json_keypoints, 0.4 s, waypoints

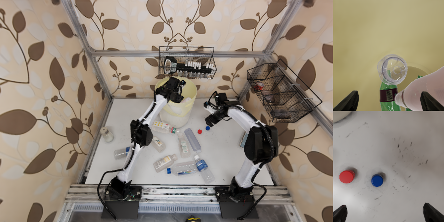R 422 -245 123, 34 4 -94, 58 -80 17, 94. L 562 6 205, 64 -28 -72, -61 -75 -26, 77. Camera -126 65 883, 63 0 -77, 1 -100 0
{"right": {"points": [380.7, -250.4, 236.0, 388.9, -199.8, 113.5, 454.3, -290.6, 133.0]}, "left": {"points": [484.9, 39.2, 290.6, 531.7, -30.5, 192.0, 591.5, 42.3, 217.1]}}

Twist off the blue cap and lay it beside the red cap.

{"right": {"points": [380.1, -250.5, 237.8, 388.9, -199.9, 115.3, 455.0, -290.5, 135.6]}, "left": {"points": [434.2, 64.5, 393.6, 501.7, -21.9, 324.3, 547.2, 65.2, 330.0]}}
